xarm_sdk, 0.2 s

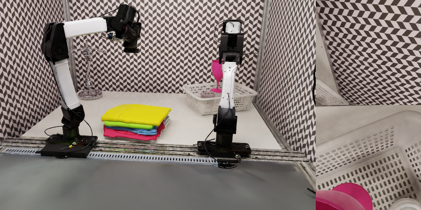R 534 -368 247, 54 1 -84, -1 -100 -2, 8. L 366 87 376, 90 -19 -38, 38 -6 92, 90. Camera -955 -148 541, 93 10 -34, 10 -99 0
right.set_servo_cartesian([533.8, -367.7, 246.6, -178.3, -32.6, -1.5])
right.set_gripper_position(71)
left.set_servo_cartesian([366.2, 87.4, 375.5, 112.6, 1.1, 78.6])
left.set_gripper_position(844)

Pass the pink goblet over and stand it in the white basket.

right.set_servo_cartesian([535.0, -368.2, 215.5, -179.7, -30.4, 0.1])
right.set_gripper_position(19)
left.set_servo_cartesian([366.2, 87.4, 375.7, 112.6, 1.1, 78.6])
left.set_gripper_position(850)
